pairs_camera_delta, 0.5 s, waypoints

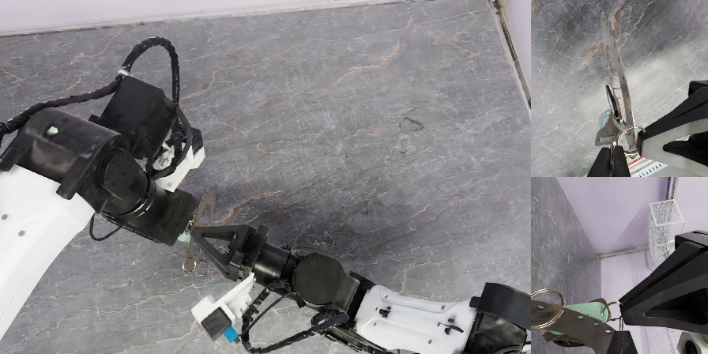R -91 82 583, -92 -38 14, 7 -50 -86, 2. L -125 67 572, 20 39 90, 89 30 -33, 2. Camera 741, 0 -33 -94

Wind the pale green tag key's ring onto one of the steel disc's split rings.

R: position x=-4 y=+0 z=+3 rotation rx=+0.1 ry=+0.1 rz=+0.3 grip=-2 | L: position x=+0 y=+0 z=+0 rotation rx=-0.5 ry=-0.2 rz=+0.3 grip=-2
